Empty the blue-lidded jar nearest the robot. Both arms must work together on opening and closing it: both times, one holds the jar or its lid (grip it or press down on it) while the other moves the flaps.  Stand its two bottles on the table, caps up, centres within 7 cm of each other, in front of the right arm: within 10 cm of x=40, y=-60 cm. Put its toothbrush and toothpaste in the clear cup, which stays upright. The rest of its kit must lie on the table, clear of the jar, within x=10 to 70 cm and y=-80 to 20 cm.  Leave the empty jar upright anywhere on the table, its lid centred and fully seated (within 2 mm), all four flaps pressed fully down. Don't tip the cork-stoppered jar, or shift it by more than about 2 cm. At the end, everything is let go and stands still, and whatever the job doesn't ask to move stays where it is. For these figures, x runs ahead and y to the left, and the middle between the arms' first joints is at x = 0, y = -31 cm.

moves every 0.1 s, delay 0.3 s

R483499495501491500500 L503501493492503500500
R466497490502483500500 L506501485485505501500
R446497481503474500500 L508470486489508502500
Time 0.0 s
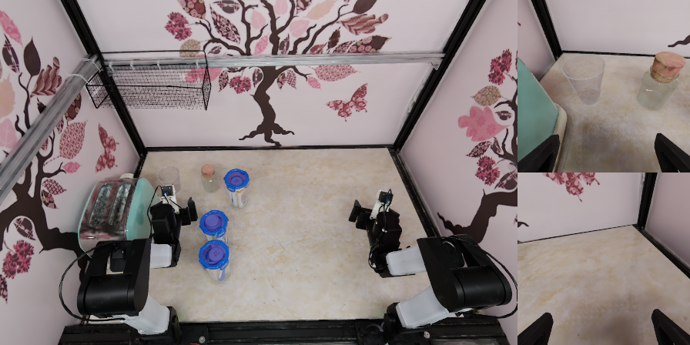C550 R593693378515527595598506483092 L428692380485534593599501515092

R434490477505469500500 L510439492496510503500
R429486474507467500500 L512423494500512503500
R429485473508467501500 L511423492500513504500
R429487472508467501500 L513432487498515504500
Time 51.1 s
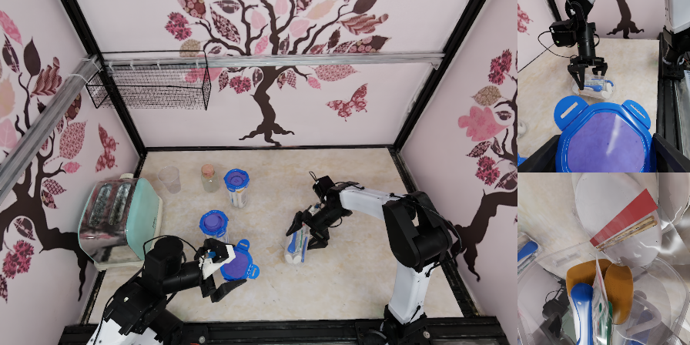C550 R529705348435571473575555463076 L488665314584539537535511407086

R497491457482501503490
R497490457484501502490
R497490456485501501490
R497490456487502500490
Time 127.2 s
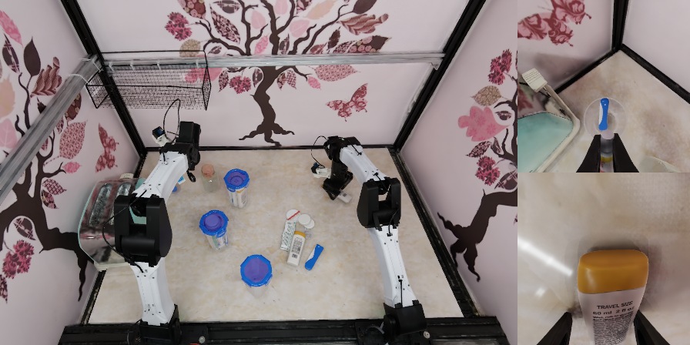C550 R574717406511599495567496574057 L419671407438562549563502577012

R503508500 L500493498
R503508500 L500494499
R503508500 L501497500
R503508500 L500500500
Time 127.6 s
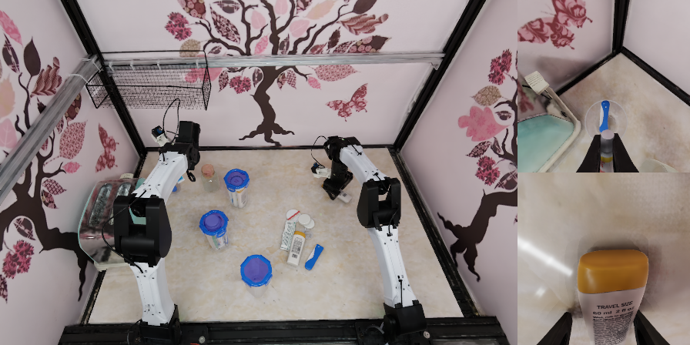C550 R574717406511599495567496574057 L419669407438561549563502577012

R503508500
R502508500
R503506500499501500493 L486493512505493507490
R504504500499501500493 L471484523511487514490
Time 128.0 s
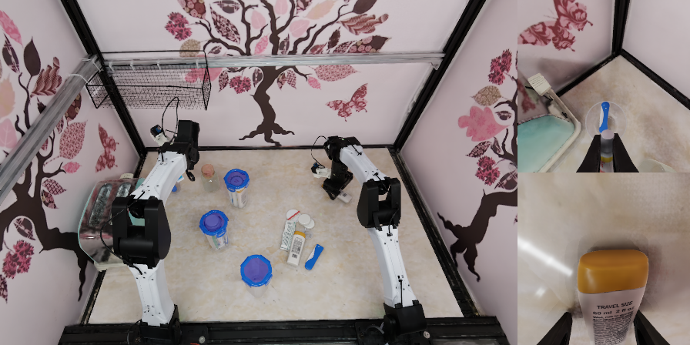C550 R574717406511599495567496574057 L419668406438560550563501578012

R504504500499501500471 L465489533513484516490
R504504501500501499475 L465502539511485514490
R502504500499501500487 L476518530506489509490
R502504500499501500487 L486525521503494506490
R502504500499501500487 L494527512501497504490
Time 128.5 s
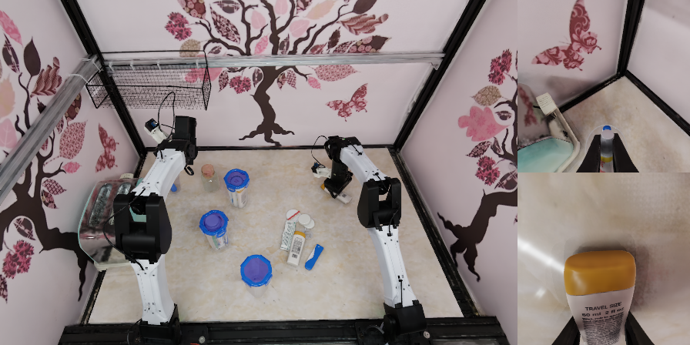C550 R575717406511599496567496574039 L411663412427548549555498584012

R502504500 L497528509
R502499500500501500490 L498537506
R501494500501501500490 L498543505
R501485501503500500490 L499544504
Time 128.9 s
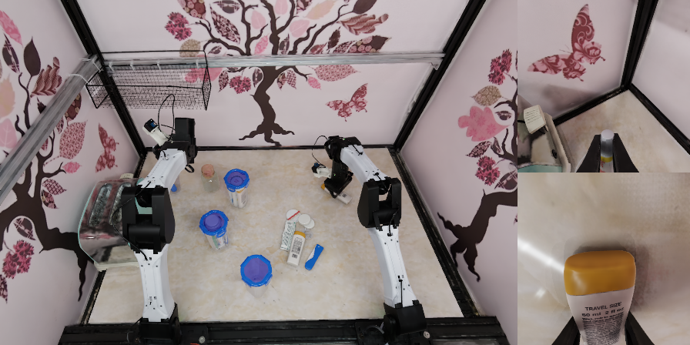C550 R575717406511599496567496574039 L406667417421541546549497587012

R500476501505500500490 L500543504
R497463506509500502490 L501541504
R495450511513499504490 L502540504
R491444522520499509490 L504541502
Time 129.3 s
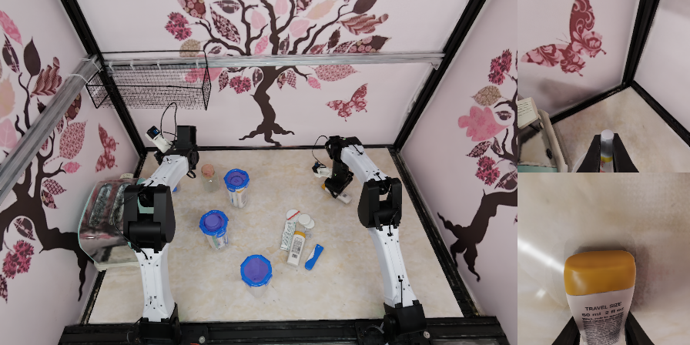C550 R575717406511599496568496573039 L406674417421540546549497587012

R488444529525498513490 L504542501496500500490
R489449523527497518490 L505539501496500500490
R490452519529497522490 L505535501495500500490
R493452513531496525490 L505529501496500500490
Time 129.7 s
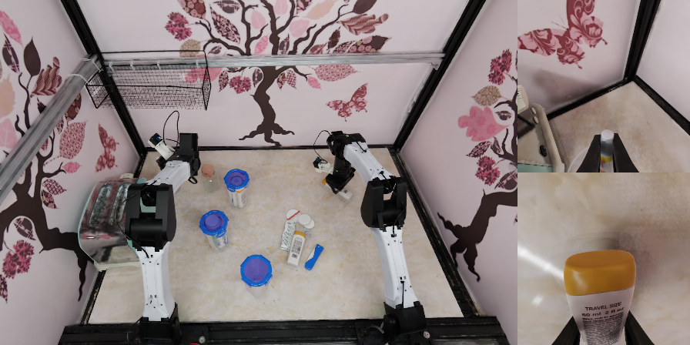C550 R575710408508600504568492573039 L406681417420540545548498587012

R493448515535496527490 L504524501497500500490
R493445517539495528490 L504522501
R492443518541495528490 L504522501
R491443518542494528490 L504521501497500500518
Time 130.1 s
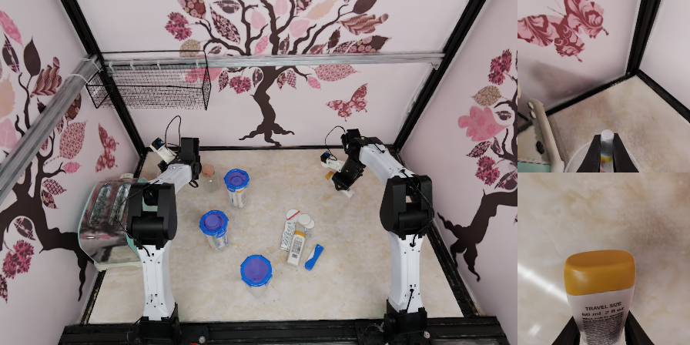C550 R576703406491598520571493570039 L406686416420541544548499587012

R492442518543494528490 L504521501497500500518
R493441516544494528490 L503521498495500500515
R494438514545494528490 L503518495494500500500
R495435512546493527490 L504499493495499500500
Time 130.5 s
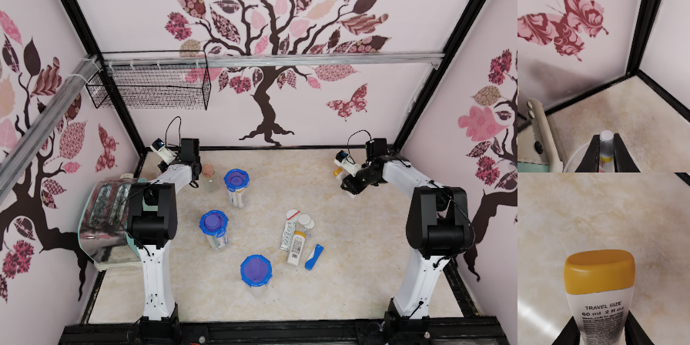C550 R578697403468584544574493567039 L405687416420541544548499588021

R496432509548493526490 L505484492496499500500
R498436503547493525490 L510472490497499500500
R499439497547493523490 L515460490500499499500
R498456493540493520490 L522453488
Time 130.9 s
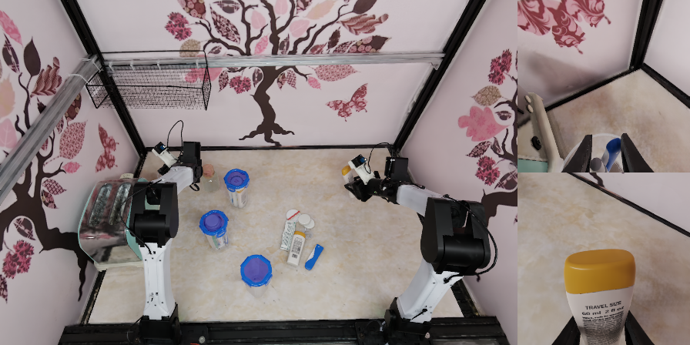C550 R581694402451558565577495563039 L405691415419542542547503588029

R498476490534493518490 L527449485504499500500
R498497488524494514490 L529450483505499500509
R498504488517495510490 L528453482504499500509
R498492492516496505490 L524457484504499500516
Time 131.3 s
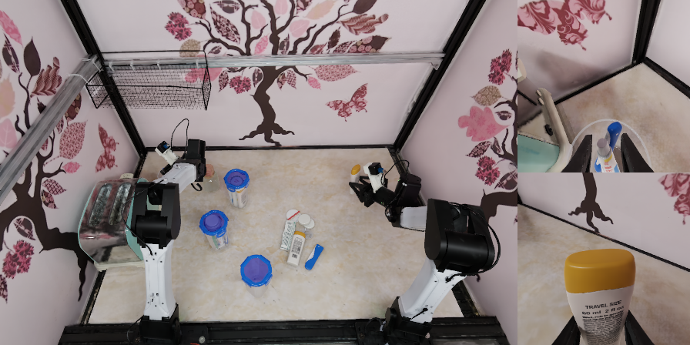C550 R583690400442525578579495561039 L410688413419544540547507588029

R498485495516496501490 L520459485504499500512
R498485496513497499490 L516461488504500500514
R498490497510497499490 L513463490504500500508
R497491497508497499490 L509466492504500499507
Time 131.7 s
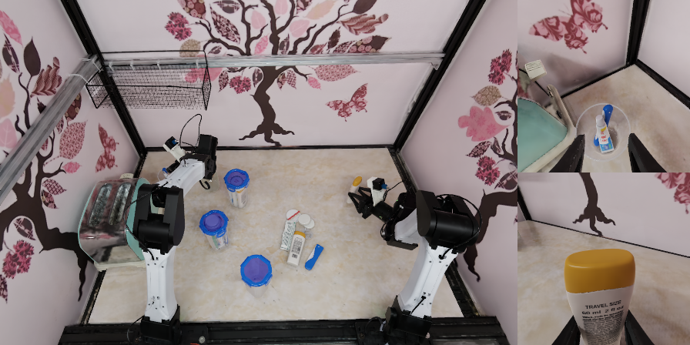C550 R584699397439513578579503561039 L420680409420543541548506588046

R497490497507498499490 L506468494505500499500
R497487498507498499490 L503471494504499499500
R497486498508498499490 L502473495504499500500
R497486498507498499490 L502473496504500500500
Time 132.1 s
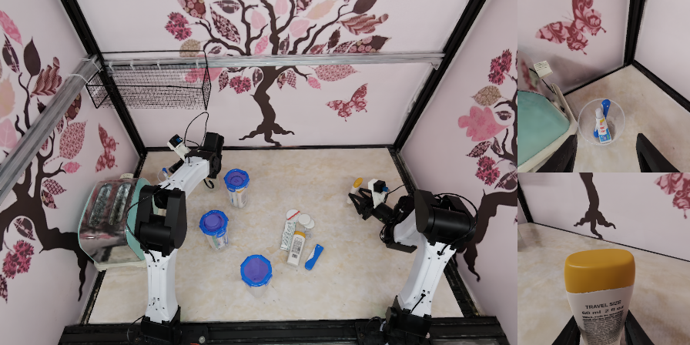C550 R585700397439510578579501561039 L424677408420543542548505587058

R497487498507498499490 L502476496504500500500
R497490498506498499490 L501477496504500500500
R498492499505499499490 L501477496504500500500
R499495499503499499490 L501479497504500500500
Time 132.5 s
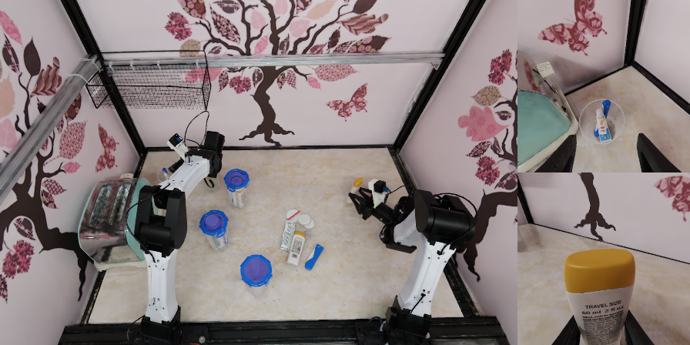C550 R584699396439508578579500562039 L424675408420543542548505588059

R499498500 L501484498
L500493500
L500500500
L500504500
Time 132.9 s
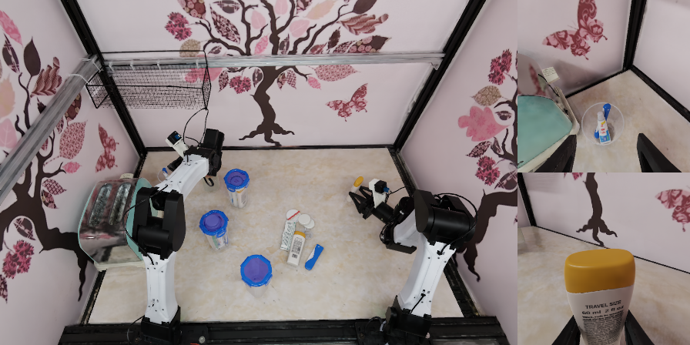C550 R584697396437505578578496563039 L425670407420541543548502588059

L500504500
L500503501
L500503501
L500503501
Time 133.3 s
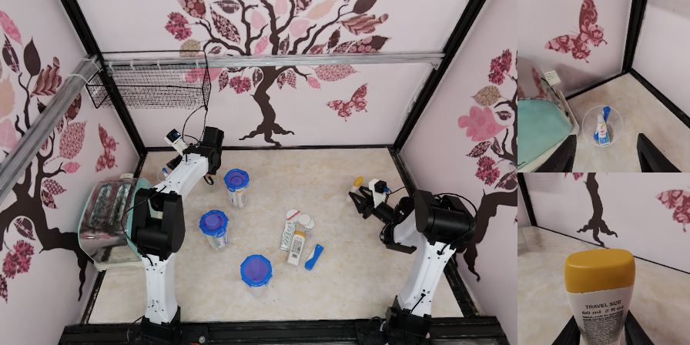C550 R584697396437505578578496563039 L425669407420541543548501588059

L500503501
L500503501
L500503501
L500503501
L500503501
L500503501
L500503501
L500503501
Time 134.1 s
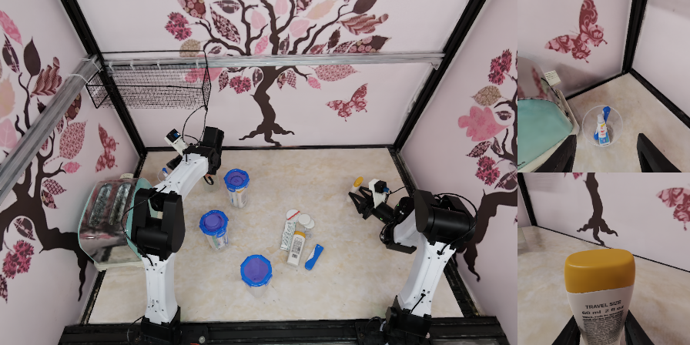C550 R584697396437505578578497563039 L425669407420541543548501588059

L500503501
L500503500
R500504501 L500502501
R500509501500500498490 L500503501
R500513501 L500502501
R500517501 L501502501
R500517501 L501502501
R500513501
R500508501501500499490
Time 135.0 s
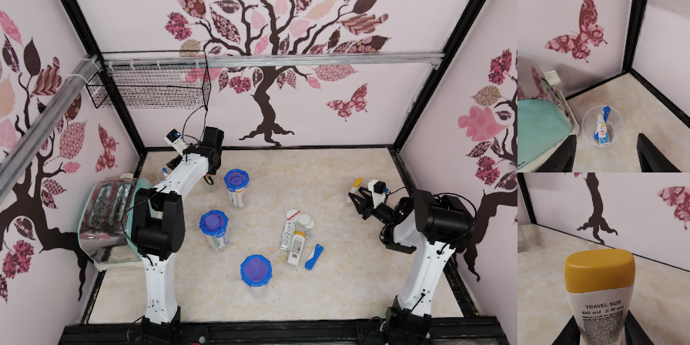C550 R584699396437506578577496563039 L425669407420541543548501588059

R500507501
R500505501
R500505501
R500503501
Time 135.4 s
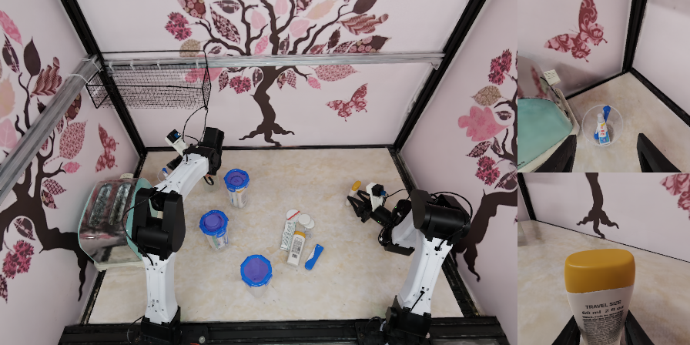C550 R584703396437508577577497563039 L425669407420541543548502588059

R500502501
R500502501
R500502500
R500502500
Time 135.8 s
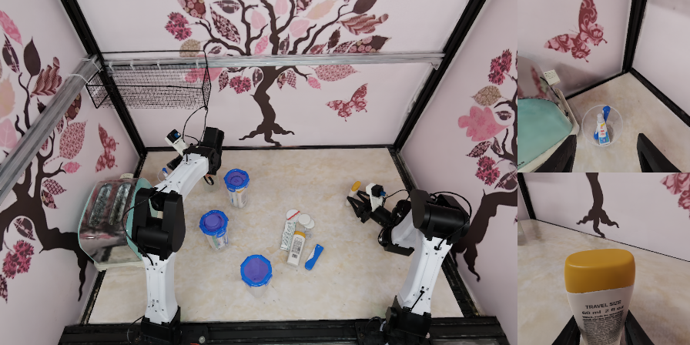C550 R584703396437508577577497563039 L425669407420541543548501588059

hold
hold
hold
hold
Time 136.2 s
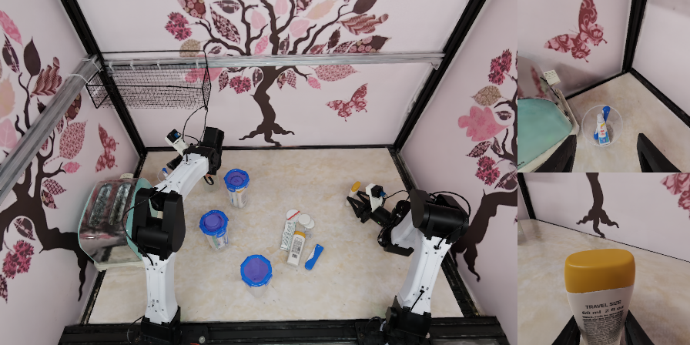C550 R584704396437508577577496563039 L425669407420541543548501588059

hold
hold
R500502500
R500502500
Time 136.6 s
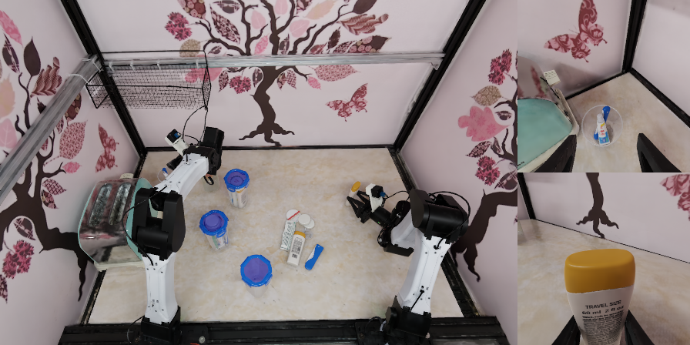C550 R584704396437507577577496563039 L425669407420541543548501588059

R500502500
R500502500
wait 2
R500501500499500501504
hold
